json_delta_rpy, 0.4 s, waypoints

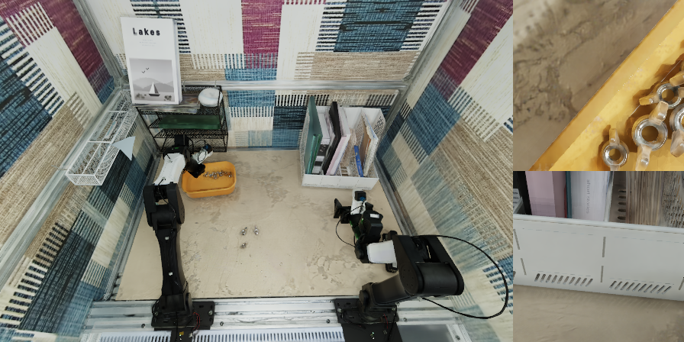R 368 -316 98, 97 -2 -26, -1 -100 4, 89. L 571 313 63, 42 -22 -88, -67 -73 -13, 17. Camera -104 64 904, 62 -1 -79, -2 -100 0

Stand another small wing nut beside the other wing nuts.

{"right": {"position": {"x": 0.1, "y": -0.1, "z": 0.2}}, "left": {"position": {"x": -3.5, "y": 1.0, "z": -25.3}, "rotation": {"roll": 0.0, "pitch": 2.6, "yaw": 1.0}}}
